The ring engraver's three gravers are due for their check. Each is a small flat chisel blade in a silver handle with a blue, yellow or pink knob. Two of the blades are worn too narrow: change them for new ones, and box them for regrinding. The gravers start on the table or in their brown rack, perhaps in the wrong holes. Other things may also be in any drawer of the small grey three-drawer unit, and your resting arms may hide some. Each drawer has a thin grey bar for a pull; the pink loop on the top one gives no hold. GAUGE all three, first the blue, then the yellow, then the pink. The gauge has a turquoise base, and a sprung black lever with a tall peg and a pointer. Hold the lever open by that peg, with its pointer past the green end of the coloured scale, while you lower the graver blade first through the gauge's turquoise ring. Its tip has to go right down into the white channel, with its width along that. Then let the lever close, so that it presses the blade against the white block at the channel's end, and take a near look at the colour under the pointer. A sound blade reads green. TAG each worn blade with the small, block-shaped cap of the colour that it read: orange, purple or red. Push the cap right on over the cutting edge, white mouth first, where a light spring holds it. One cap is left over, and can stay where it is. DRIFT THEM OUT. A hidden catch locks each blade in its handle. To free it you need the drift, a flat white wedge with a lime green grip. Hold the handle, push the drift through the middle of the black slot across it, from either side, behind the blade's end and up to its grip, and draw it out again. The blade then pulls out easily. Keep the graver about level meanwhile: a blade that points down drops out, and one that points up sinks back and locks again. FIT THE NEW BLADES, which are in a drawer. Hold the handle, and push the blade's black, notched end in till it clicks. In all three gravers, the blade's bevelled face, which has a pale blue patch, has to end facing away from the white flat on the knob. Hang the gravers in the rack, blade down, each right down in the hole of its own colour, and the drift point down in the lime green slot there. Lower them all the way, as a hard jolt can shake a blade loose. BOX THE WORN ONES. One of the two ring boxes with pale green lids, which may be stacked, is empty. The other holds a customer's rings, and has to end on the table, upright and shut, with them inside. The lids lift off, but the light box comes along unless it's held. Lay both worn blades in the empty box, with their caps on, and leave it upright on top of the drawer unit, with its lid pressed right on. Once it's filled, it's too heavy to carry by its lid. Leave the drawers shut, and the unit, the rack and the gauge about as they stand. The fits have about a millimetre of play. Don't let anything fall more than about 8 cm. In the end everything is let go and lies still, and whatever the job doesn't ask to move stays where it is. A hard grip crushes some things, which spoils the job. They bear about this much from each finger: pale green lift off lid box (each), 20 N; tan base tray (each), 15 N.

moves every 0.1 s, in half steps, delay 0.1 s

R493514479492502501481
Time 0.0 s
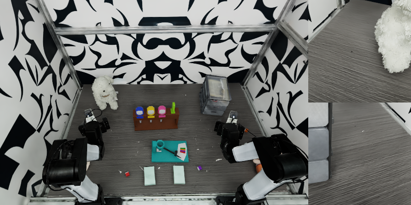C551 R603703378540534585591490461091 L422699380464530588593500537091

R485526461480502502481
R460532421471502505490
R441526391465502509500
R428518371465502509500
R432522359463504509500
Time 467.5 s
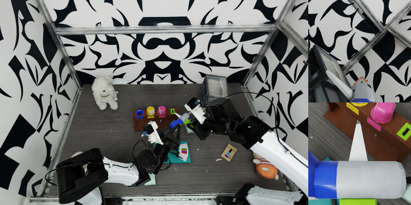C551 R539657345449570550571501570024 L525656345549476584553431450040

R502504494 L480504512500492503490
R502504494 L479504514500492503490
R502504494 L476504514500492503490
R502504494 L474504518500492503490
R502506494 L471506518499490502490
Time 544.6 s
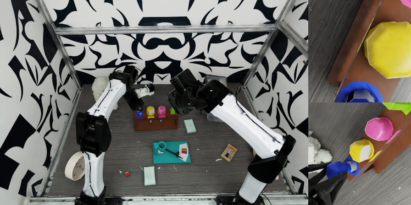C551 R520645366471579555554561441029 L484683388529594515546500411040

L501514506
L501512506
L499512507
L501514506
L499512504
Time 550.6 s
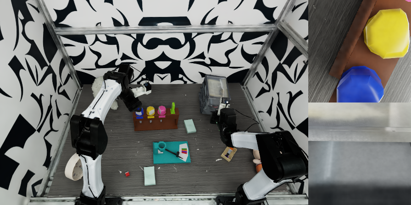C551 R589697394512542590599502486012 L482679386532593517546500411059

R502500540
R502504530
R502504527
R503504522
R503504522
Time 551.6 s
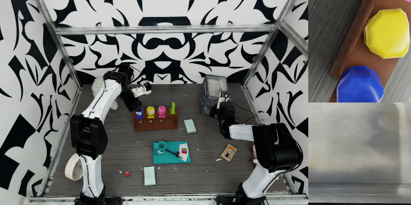C551 R590696403512541590599502486012 L482679386532593517546500411059

R501506506
R501506506
R501506506
R502504504
hold
hold
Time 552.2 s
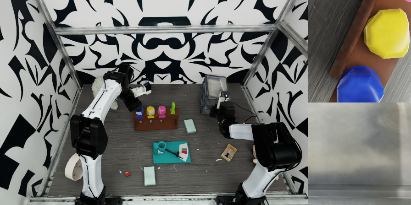C551 R590697403512542590599502486012 L482679386532593517546500411059

hold
hold
hold
hold
hold
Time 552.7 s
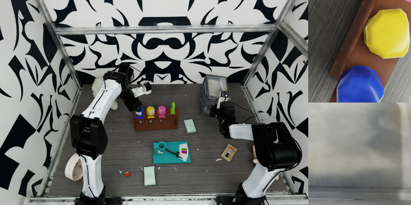C551 R590696403511541590599502487012 L482679386532593517546500411059

R499500492
R499500484
R499502459500504500500
R496506434499506502500
R499514393493514502540
R503512373492522504540
R507522348487532507539
R517538331481540508518
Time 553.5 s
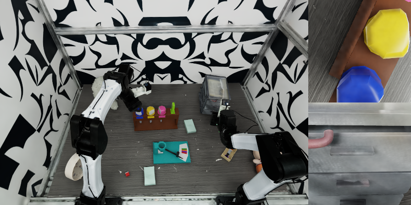C551 R589698391513543589599501485051 L482679386532593517546500411059

R525552314475546506509
R534560306474550505500
R539560307474554505500
R545562312475556503500
R541566327471560505500
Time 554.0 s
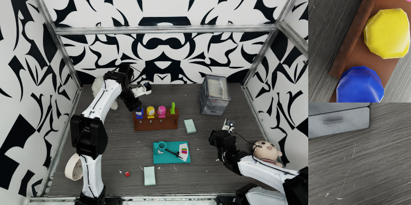C551 R586701358526552582594508466068 L482679386532593517546500411059

R541568339469562504500
R538558363472560501500
R534534387481558498500
R534518417489546494500
R531510438493536492500
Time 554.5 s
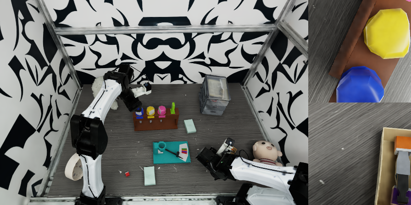C551 R582712336539568562581506442068 L482679386532593517546500411059

R533500457496522489500
R529496469497512488500
R528494476497508488500
R526494480495504486500
R526492482495502486500
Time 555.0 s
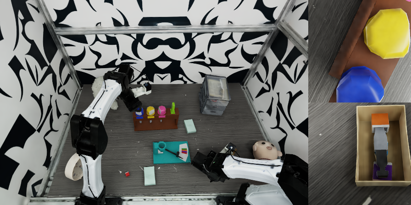C551 R583713332545569557574507433068 L482679386532593517546500411059

R525492481495502486500
R525492481495500486500
R526492482495500486500
R525494484495500486500
R523494487497500488500
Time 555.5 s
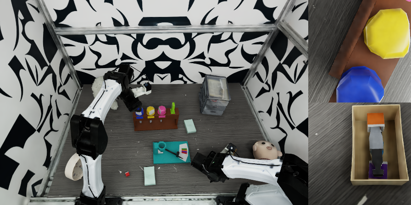C551 R584713331546569556574505433068 L482679386532593517546500411059

R517494491499500492500
R514494495501500493500
R508496499
R506498499
hold
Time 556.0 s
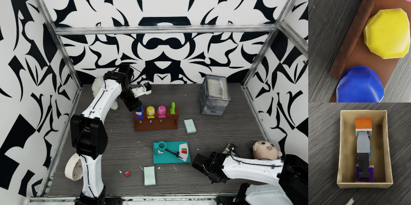C551 R586712330549567555574501433068 L482679386532593517546500411059

hold
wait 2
R501504498
R501504498
hold
hold
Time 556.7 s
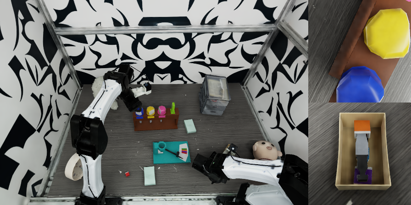C551 R586712330550567556574501433068 L482679386532593517546500411059

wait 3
R501500516500494500500
R502498527498490499500
R521488552502488501500
R536478574506490502500
R541482575514490505500
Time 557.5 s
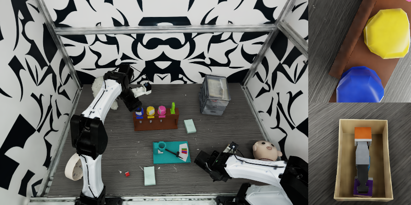C551 R589712333550567555574501433068 L482679386532593517546500411059

R532490570517488508500
R517508546514488508500
R504514534513490510500
R493512525510490510500
R490506520507492508500
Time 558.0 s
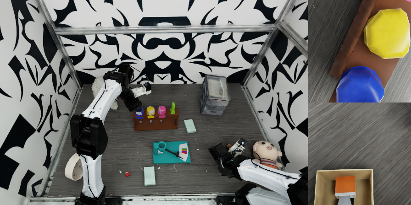C551 R599714339550564558573504432068 L482679386532593517546500411059

R488500519505494509500
R486498517504494508500
R487498513504496508500
R487498513502496507500
R489504514501496506500
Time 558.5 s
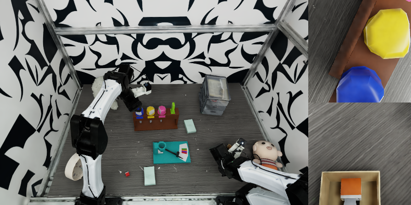C551 R599715340549563560574506433068 L482679386532593517546500411059

R491510518498496506500
R492512519498498506500
R494512521498498506500
R491512521498498506500
R490512523498498506500
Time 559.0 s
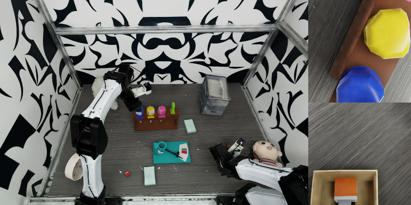C551 R600718340550565557574502432068 L482679386532593517546500411059

R490512523496498505500
R492510524499498504500
R489502524501498506500
R488494526504496508500
R486490525505496509500
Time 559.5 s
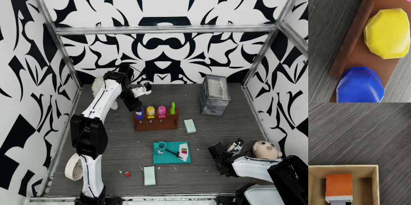C551 R601722340553566553573497432068 L482679386532593517546500411059

R486490525505496509500
R484490523505498509500
R484490523505498509500
R486490522507498508500
R491492515504498505500
